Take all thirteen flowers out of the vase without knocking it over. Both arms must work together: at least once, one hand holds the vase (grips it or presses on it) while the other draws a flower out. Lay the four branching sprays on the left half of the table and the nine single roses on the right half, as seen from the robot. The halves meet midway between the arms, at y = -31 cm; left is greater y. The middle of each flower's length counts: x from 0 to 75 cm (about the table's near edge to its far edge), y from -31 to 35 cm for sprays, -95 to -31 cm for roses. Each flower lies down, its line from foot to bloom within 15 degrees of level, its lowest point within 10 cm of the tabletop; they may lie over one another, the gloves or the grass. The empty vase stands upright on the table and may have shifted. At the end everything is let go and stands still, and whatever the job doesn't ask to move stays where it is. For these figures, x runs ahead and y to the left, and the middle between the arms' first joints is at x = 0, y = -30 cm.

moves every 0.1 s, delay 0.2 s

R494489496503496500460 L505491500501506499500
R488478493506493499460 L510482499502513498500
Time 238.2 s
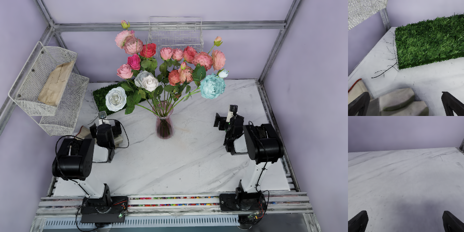C555 R568728412499533594600507498094 L408725398467535588594513530094

R478471486509490499465 L518478498503517497500
R470465483512488498486 L522480497503518498500
R463466481513487498493 L528491495501519498500
R460468480513487498500 L530499493499519498500
R461467480513488499500 L533498491500519498500
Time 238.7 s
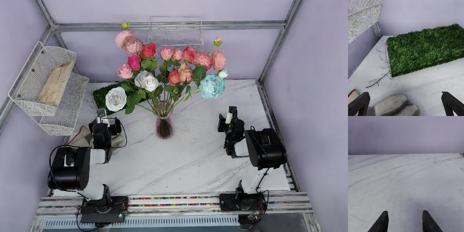C555 R562723407490528596599506508041 L413717398482531593598509516094

R462467480513489499500 L535495491502519498500
R474472486511493500500 L526495493502514499500
R475473486511494499500 L528495493502514499500
R474474484511495499500 L529493492503515499500
R468471479511493499500 L534492489504517498500
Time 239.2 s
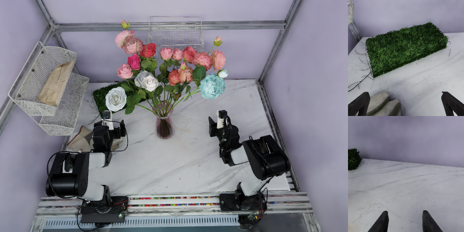C555 R546715399475517595597503525041 L424717396502532595600505497094

R478474485510496500500 L526493491503514499500
R480473485510496500500 L526492491504514498500
R478475483510496500500 L527491491505515498500
R471474478510494499500 L531491488505517498500
R480476484509496500500 L525490490505514499500
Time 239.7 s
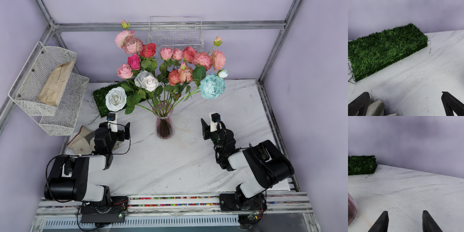C555 R536709393466510593594500535041 L432717393516531594598502483094

R482475485509497500500 L523487490506514498500
R480476483509497500500 L523487489506515498500
R472473477510494499500 L526488487506517498500
R481478483508497500500 L521489490506514498500
R483477484508497500500 L521488489506514498500
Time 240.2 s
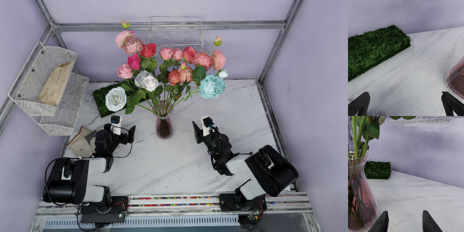C555 R524702385455502589589496545041 L440716389532528591594500467094

R480476483508497500500 L521488488507516498500
R473472478509495500500 L522488486507517498500
R480475484508497500500 L517489488506514498500
R481473486508497500500 L516489488506515498500
R478473485508497500500 L515489488506516498500
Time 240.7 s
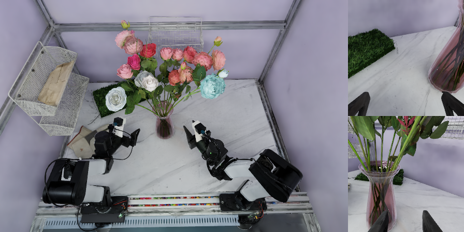C555 R513695376447496585585491553041 L447715386547524585588497452094

R471469480509495500500 L516489486507517498500
R479475487507497500500 L513492488506514498500
R481476490507497500500 L514493487505515498500
R480476491506497500500 L513494487505516498500
R476475488507496500500 L512493487505517498500
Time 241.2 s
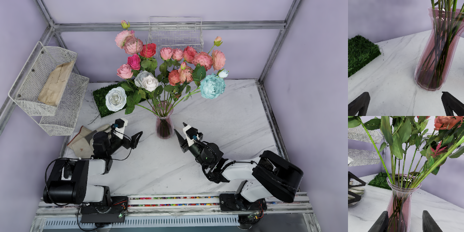C555 R504689370441490580580486558041 L451713383560520577579496439094

R482481492505498500500 L510494490505513499500
R486487499504499499500 L510492491506514498500
R486491505 L511491492507515498500
R484490506503499499500 L510491493507515498500
R485490504503498500500 L509488494507514498500
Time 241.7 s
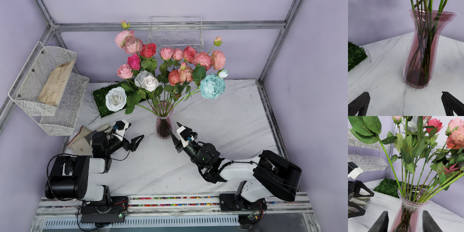C555 R497683367437485576577482561041 L454713379572517567569494428094

R489492502 L507487496508510499500
R493493500 L507488498507509499500
R495492499 L509491499506510499500
R496492499 L510492501506510499500
R496492500 L511492501506511499500
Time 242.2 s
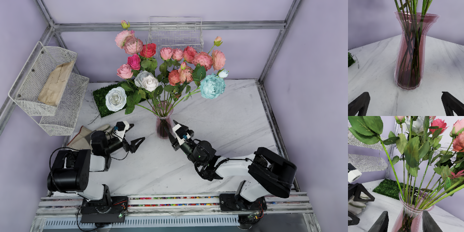C555 R495683369437486576577481561041 L457712378580513559560494420094

R496492499 L511492499507510499500
R496493499 L508491499506508499500
R498496499 L506492498506506500500
R498499499 L504492499505504500500
L504493499504503500500
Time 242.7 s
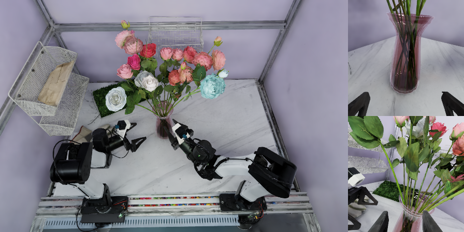C555 R494681369436484575577481561041 L459712378584511553554495416094

L503494499504503500500
L503494499504503500500
R501497500 L502495500503502500500
R501498500 L502497500
hold
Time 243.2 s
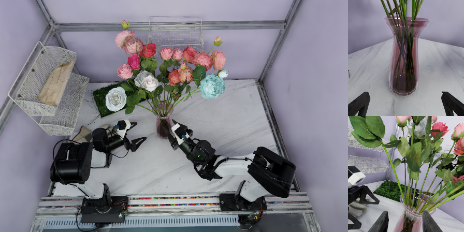C555 R493681369436484575577480561041 L460710378585509552552498415094

hold
hold
hold
L507502510500501500500
L515505519
L525505526501501498500
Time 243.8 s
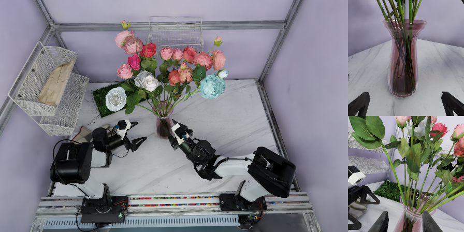C555 R494681369436484575577480561041 L460710378586509551551498414094

L529504528502500497500
L527501527502499497500
L526496526503498496500
L523495523502497496500
L521497520501497496500
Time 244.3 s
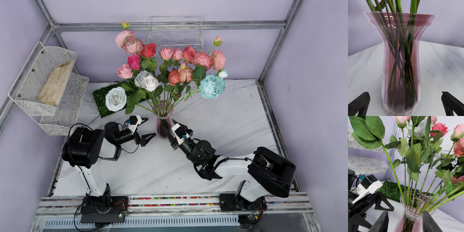C555 R494681369436484575577480561041 L473713387590506544544500410094

L513499515499497497500
L510499513499496498500
L508499512499497498500
L509501511499497498500
L507502510498497498500
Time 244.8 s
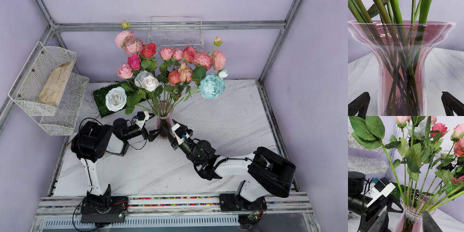C555 R494681369436484575577480561041 L481712391591502542542501409094

L506503509498497498500
L505501509498497498500
L505501509498497498500
L505501509498497499500
L503502507498497499500
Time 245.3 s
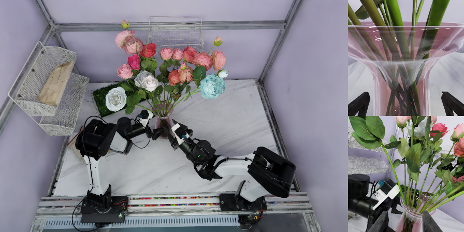C555 R494681369436484575577481561041 L485712393591501541541501409094

L501503506498497499493
L499504505497497499493
L498504505497497499486
L498502505498497499486
L498502504498497499486
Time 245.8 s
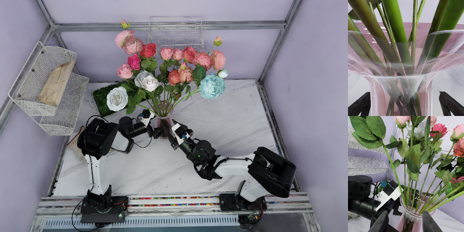C555 R494681369436484575577481561041 L486712394591500542542501409083

L499502502498499500486
L499502501498499500493
L499502501498499500493
L499502501498499500493
L499502501
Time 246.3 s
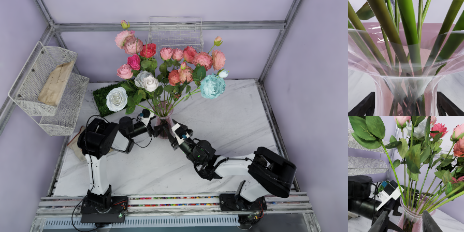C555 R494681369436484575577481561041 L486712395590500543543501410077

L499502501
L499502501
L499502501
L499502501
L500502500
L500502500
L500502500
L500502500
L500502500
L500502500
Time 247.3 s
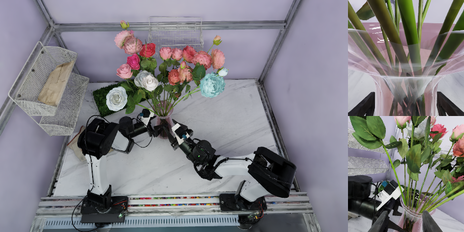C555 R494681369436484575577481561041 L486712395590500543543500410077

R496491507 L500502500
R491482515500500499500 L500502500
R481472527500500498500 L500502500
R474469536500501497500 L500502500
R469482538499500495500 L500502500
R465503538497499493500 L500502500
R472519527495499491500 L500502500
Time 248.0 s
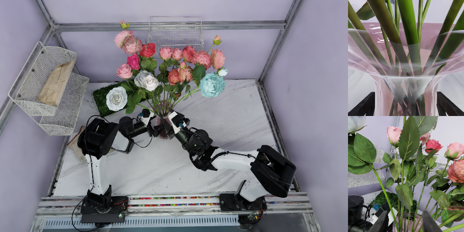C555 R488665378438476575578482559041 L486712395590500543543500410077

R476519523495499492500 L500502499
R478511521497499495500 L500502499
R480505521498499497500 L500502499
R483508518498500497500 L500502499
R488512511497500496500 L500502500
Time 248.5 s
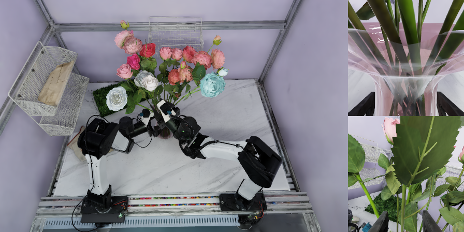C555 R479665388436481575577480560041 L486712395590500544544500410077

R492512507498500496500 L500502499
R494511506498500497479 L500502499
R494511505498500497479 L500502499
R495511505498500497489 L499502499
R495511505498500497500 L500502499
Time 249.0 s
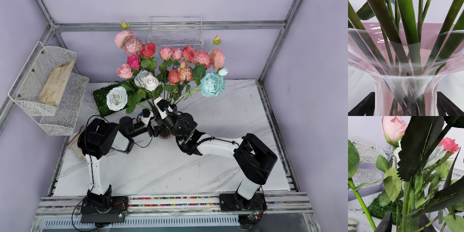C555 R477666389436482575577479561021 L486712395590500544544500410077

R496510505498500497500
R497507503
R499502501499500499480
R500499500500500500480
R500499500500500501494
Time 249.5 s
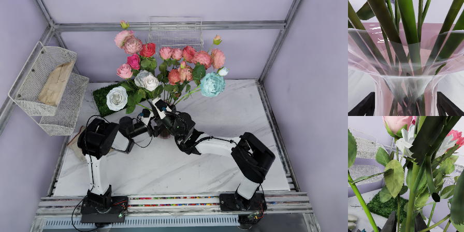C555 R476669390436485575576478561007 L486712395590500544544500410077

R501498500
R501498500
R501498500
R499488498
R497478495
R495461492
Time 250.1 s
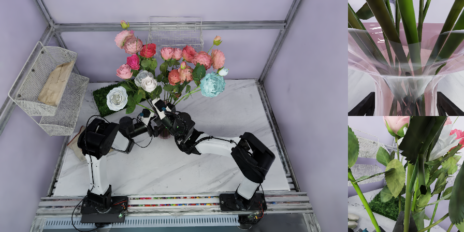C555 R476669390435486574575478562001 L486712395590500544544500410077

R495448488
R495435482
R495429479
R495430479
R495436480
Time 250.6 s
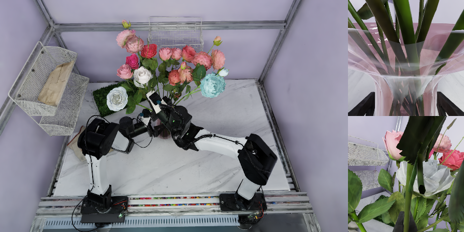C555 R471648387436484575576478561001 L486712395590500544544500410077

R495441480
R495444480
R495451482
R494460484497500497500
R491472489496501495500
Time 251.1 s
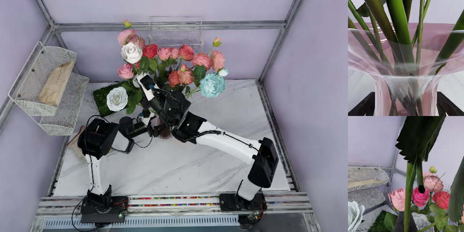C555 R469622380436479574577480561001 L486712395590500544544500410077

R487482491496501492500
R488499495495501492500
R492510498496501492500
R495517500496501493500
R496514500497500495500
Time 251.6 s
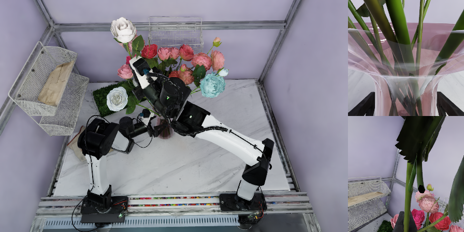C555 R467608377436480574577480561001 L486712395590500544544500410077

R497510499498500497500
R497507499
R498505499
R498504499
R498504499
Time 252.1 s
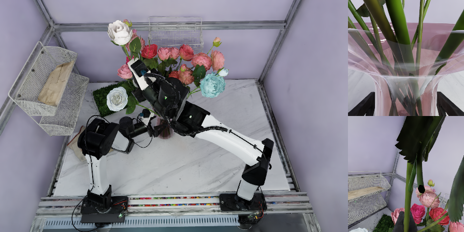C555 R466611377436484575576478561001 L486712395590500544544500410077

R499503499
R499502500
R499503500
R499502500
R499502500
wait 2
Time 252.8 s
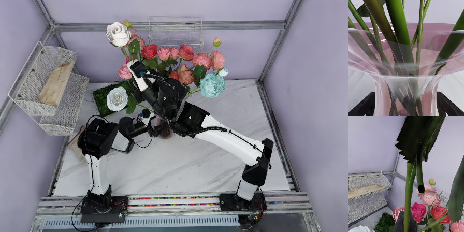C555 R466612377436485575576478561001 L486712395590500544544500410077

R507498493496501501500
R514495486492502501500
R526495477490502503500
R540490471491502507500
R550484470493502511500
R554483471494503514500
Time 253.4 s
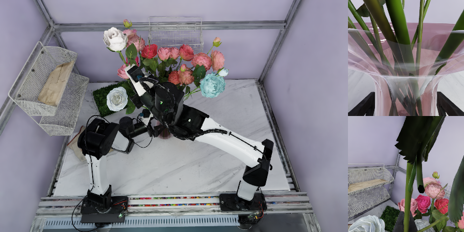C555 R467617372436493576576480562001 L486712395590500544544500410077

R551487474494503514500
R547495476493503514500
R533494484495503511500
R535494486495503512500
R539496486494504513500
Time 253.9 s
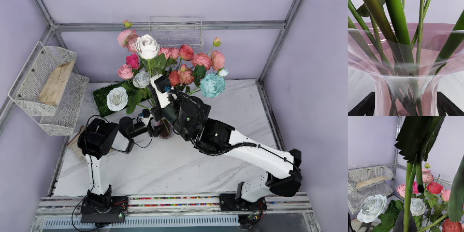C555 R484617361438493578579492561001 L486712395590500544544500410077

R546502482493504514500
R538494486495504513500
R540494489494505514500
R541500492493506514500
R545510491491507513500
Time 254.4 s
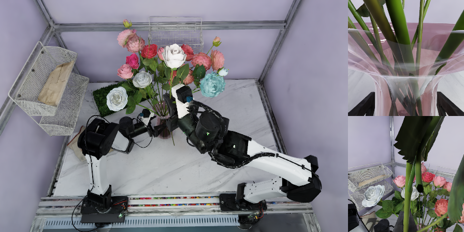C555 R496619355442492581581504558001 L486712395590500544544500410077

R536504493493506511500
R538505496492507511500
R539511499491508510500
R543521499489508509500
R534514499491506508500
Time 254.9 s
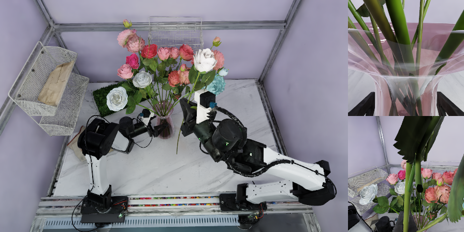C555 R509623353449494586584518551001 L486712395590500544544500410077

R534515501490507508500
R534520504489508506500
R539528507487510505500
R532521506490508504500
R533521508489508504500
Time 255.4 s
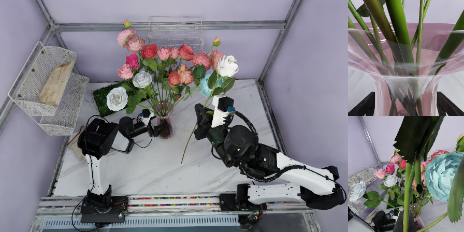C555 R521631353457501590586530541001 L486712395590500544544500410077

R533525510488508503500
R537531513486509502500
R526524507489505502500
R523525507489504502500
R523528509488504501500
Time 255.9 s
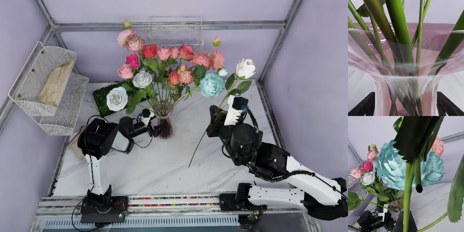C555 R535639358470512595590538523001 L486712395590500544544500410077

R524526509488504501500
R524528510487503500500
R523529510486502500500
R516522506489500501500
R515523506489499500500
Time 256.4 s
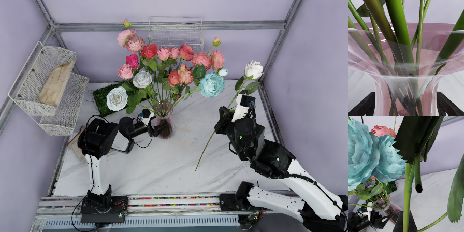C555 R545648364481525595592539508001 L486712395590500544544500410077

R515525508488499500500
R523530513486502499500
R522531514486500498500
R511526509488497498500
R510526510488496497500
